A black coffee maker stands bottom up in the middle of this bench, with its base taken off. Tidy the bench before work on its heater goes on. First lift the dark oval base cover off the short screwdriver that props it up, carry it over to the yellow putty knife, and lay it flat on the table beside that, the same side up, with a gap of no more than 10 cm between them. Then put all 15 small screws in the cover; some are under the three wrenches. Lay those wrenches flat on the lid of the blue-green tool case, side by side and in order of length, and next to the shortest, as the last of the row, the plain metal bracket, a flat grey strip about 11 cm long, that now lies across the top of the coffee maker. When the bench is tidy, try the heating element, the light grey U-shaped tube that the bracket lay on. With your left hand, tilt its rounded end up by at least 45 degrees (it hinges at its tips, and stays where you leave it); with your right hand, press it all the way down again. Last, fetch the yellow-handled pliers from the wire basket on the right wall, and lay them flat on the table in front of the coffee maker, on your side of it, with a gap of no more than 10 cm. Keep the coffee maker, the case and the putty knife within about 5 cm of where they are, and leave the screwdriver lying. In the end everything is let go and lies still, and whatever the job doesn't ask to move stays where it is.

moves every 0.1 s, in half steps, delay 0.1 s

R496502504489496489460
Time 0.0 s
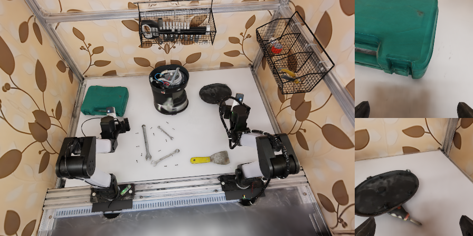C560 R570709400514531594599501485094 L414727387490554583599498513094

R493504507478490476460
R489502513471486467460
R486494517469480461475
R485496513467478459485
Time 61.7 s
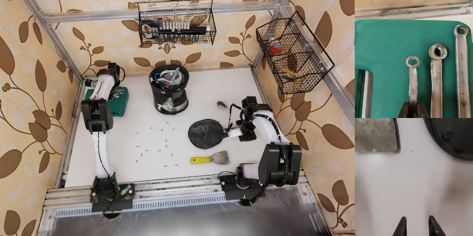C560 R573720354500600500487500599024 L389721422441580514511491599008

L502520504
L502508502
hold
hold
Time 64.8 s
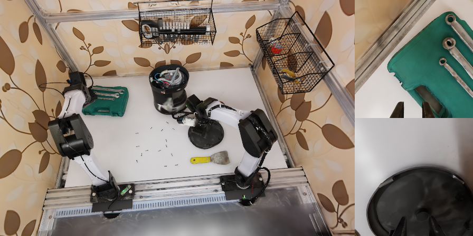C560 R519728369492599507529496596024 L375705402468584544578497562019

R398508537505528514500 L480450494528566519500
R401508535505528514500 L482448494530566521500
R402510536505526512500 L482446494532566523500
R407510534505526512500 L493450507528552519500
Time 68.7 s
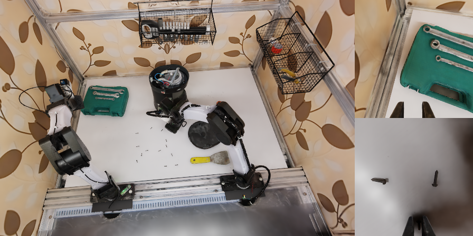C560 R488739378483598514553498585004 L369698398482571568597501525019

R506510501
R506510501
R506510501
R506510501
R506510501
R506510501
R506510501
R506510501
R506510501
R506510501
R506510501
R506510501
R506510501
R506510501
R506510501
R506510501
R506482501500502498497
R508454501502502500497
R512436501515504511497
R518418504526504522497
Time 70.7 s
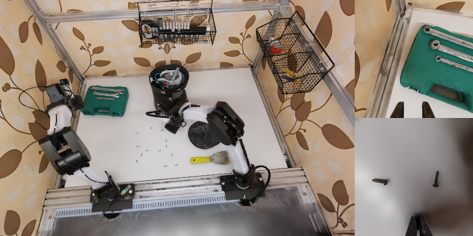C560 R489739378483598514553497585004 L369697398481571568597501525019

R538410505537506533497
R540404520546508542497
R550418530544508544497
R557432541543510540497
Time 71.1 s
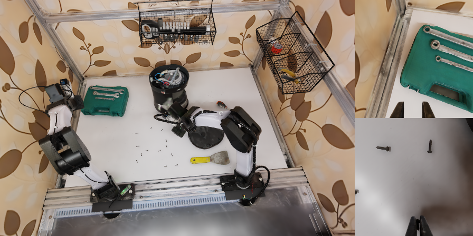C560 R497734373475593525556493583004 L369697398481571568597501525019

R563442542531508531497
R561444536524504524497
R561444532513502515497
R564450522501500506497
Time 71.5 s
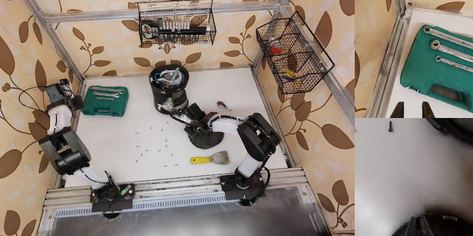C560 R513731377468587537564491576004 L369697398481571568597501525019

R569462512488498495497
R568474498477496486497
R549470496479494488497
R535484495477494486497
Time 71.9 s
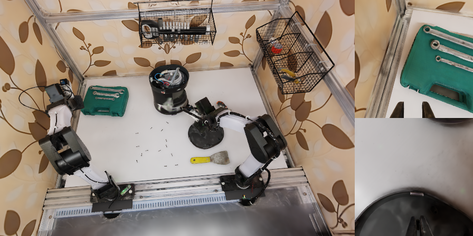C560 R523730380474591532566493575004 L369697398481571568597501525019

R529504489473494484497
R529514487472496481497
R523502490479496488497
R514494495485498491497
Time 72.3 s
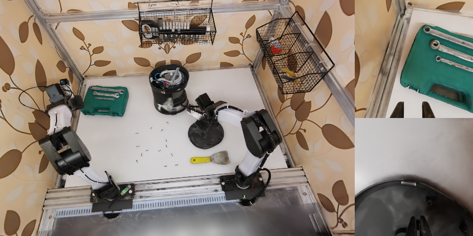C560 R527733379483597518565498576004 L369697398481571568597501525019

R510492499489498493497
R506496501491498493497
R508498501491498491497
R506496503491500491497
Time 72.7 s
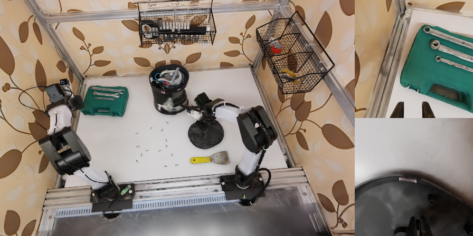C560 R528736378487598512565500576004 L369697398481571568597501525019

R505494507491500491497
R505490507494500495497
R506486503496500498515
R504480500498500500515
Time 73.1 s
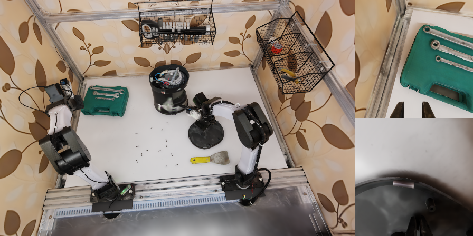C560 R528738378491599508565500576006 L369697398481571568597501525019

R504480502500500500511
R504480504
R501480506
R501480506
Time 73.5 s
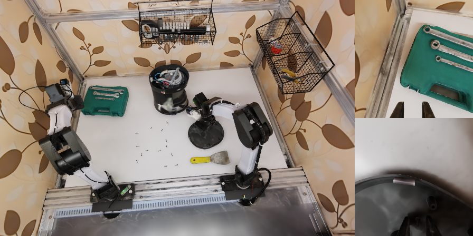C560 R529738378491599507565501576017 L369697398481571568597501525019

R500484504
R500488500
R502492500
R500490502
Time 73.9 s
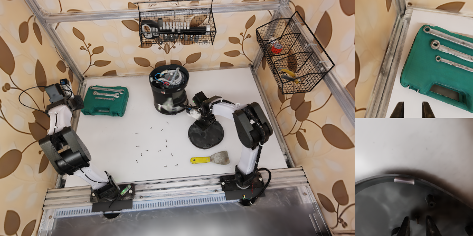C560 R528737378491599506565501576017 L369697398481571568597501525019

R500490504
R500492504
R500496504
hold
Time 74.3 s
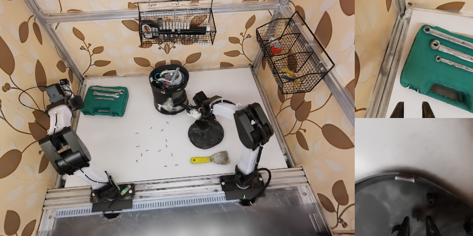C560 R529735378491599507565500576017 L369697398481571568597501525019

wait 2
R496474500500500500508
R494446497500502500508
R477436482498504500505
R463442463496508498500
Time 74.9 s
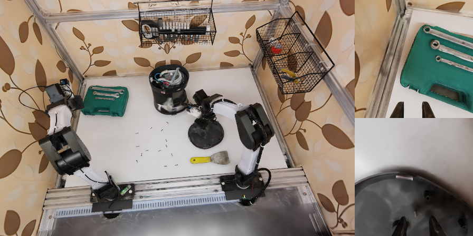C560 R528731379490599508565500576025 L369697398481571568597501525019

R451470439490510495500
R446492427487514493500
R448500429489518491500
R446500435491520493500
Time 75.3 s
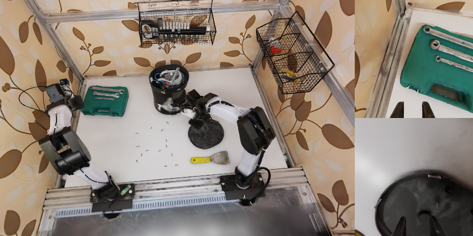C560 R519725372490599507565501576025 L369697398481571568597501525019

R443500441493520493500
R443504443493520493500
R445512443493522491500
R447522441491522489500
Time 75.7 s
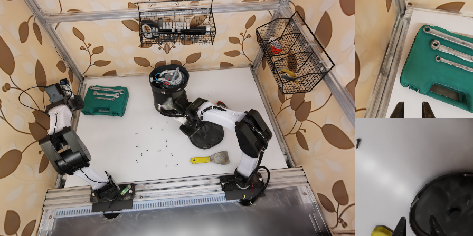C560 R507722361491599505569502572025 L369697398481571568597501525019

R449534441489522487500
R449538441491522487500
R449538443491520487500
R449536445493520489500
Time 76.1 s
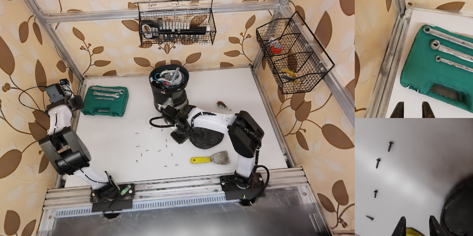C560 R498725352494600502573503569025 L369697398481571568597501525019

R452536450493520489500
R456536452495518490500
R463544459495518490500
R473548465495516490500
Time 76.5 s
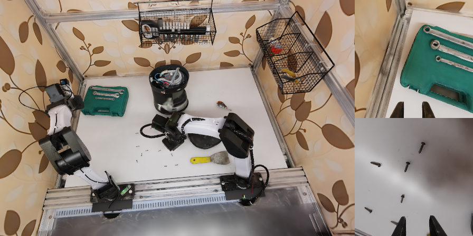C560 R490727346495600501576503565025 L369697398481571568597501525019

R486544477495514490500
R489546487497510492500
R491544491499508494500
R491544491498506496500
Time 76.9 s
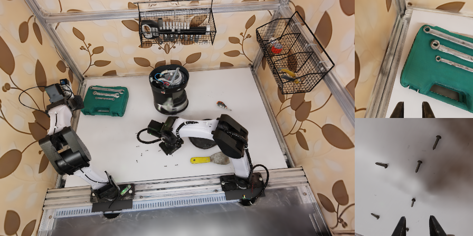C560 R488731343498600499579502562025 L369697398481571568597501525019

R493540489499504494500
R499542490499502494500
R503546490499502492500
R505548490499502492500
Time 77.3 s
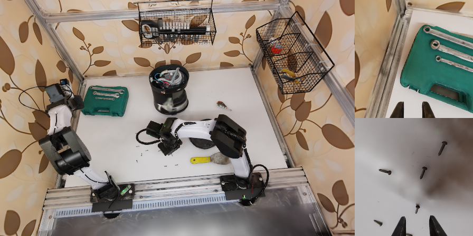C560 R486732343496600500579503561025 L369697398481571568597501525019

R509552489497502490500
R511552487497502490500
R511546487497502490500
R511542489497502490500
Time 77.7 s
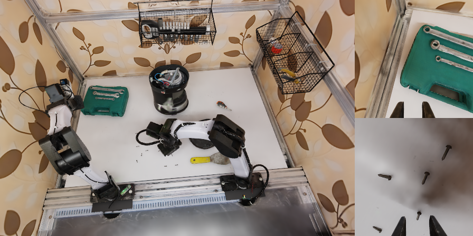C560 R486735343496600500579503561025 L369697398481571568597501525019

R511538489497502490500
R511536487497502490500
R513534487497502490500
R513534487497502490500
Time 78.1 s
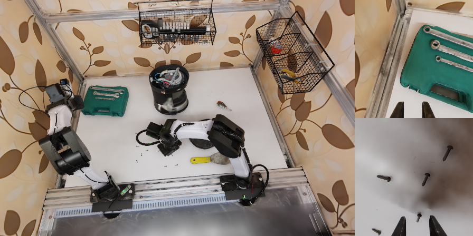C560 R485735343496600500579503561025 L369697398481571568597501525019

R513530489497502492500
R508520495499502494500
R502506498
hold
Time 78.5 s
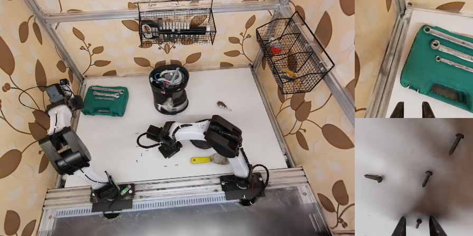C560 R487739341500600499580501560025 L369697398481571568597501525019

hold
R500502500500500500474
R500502500500500500474
R500502498500500500491
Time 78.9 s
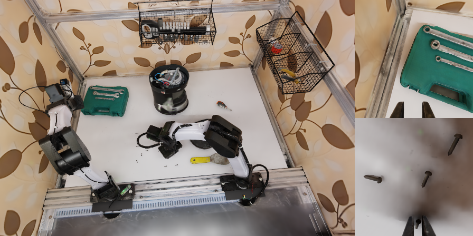C560 R487739341500600499580501560004 L369697398481571568597501525019

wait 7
R502474500
R502446500
R511424509
R514402519
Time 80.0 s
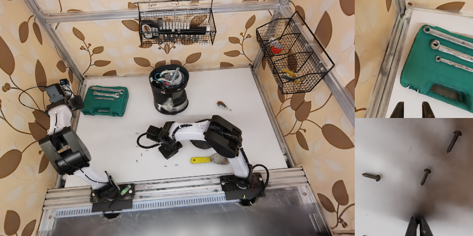C560 R488738341502600498580499560004 L369697398481571568597501525019

R531408539501502506496
R547420554503502506496
R560440566503502506496
R565458564
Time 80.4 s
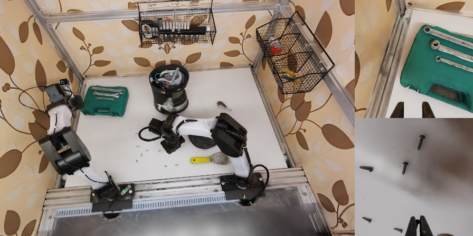C560 R492731346501600499582500557004 L369697398481571568597501525019

R569468558502498502496
R565470560502496504496
R563466562503496506496
R561464564505494507496
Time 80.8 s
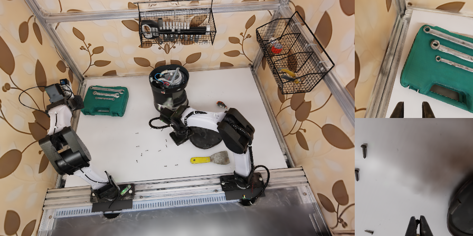C560 R504731357503600497584499554004 L369697398481571568597501525019

R559464563505494507496
R559466563505494507496
R561468564505494507496
R561470562505494507496
